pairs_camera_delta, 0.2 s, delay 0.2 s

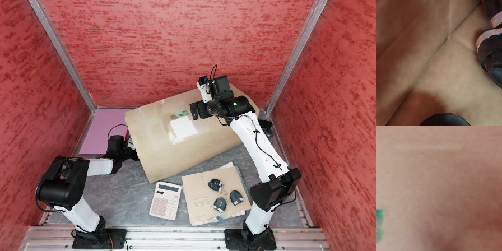R 60 -77 766, -32 -10 94, 91 -31 27, 90. L -247 110 968, 41 -20 89, 87 37 -32, 54. Camera 878, 1 -64 -77

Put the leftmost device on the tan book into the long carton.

R: position x=+0 y=+0 z=+0 grip=+1 | L: position x=+37 y=-10 z=+32 rotation rx=-1.4 ry=-0.2 rz=+2.9 grip=-40
